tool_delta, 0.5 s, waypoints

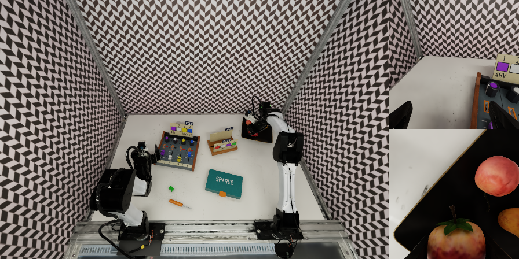R 373 843 684, -15 95 28, 86 -1 50, 55. L -257 751 495, -15 13 98, 99 2 14, 92. Camera 879, 0 77 64, 100 0 0

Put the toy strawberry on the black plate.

R501498504502501500489 L500500500
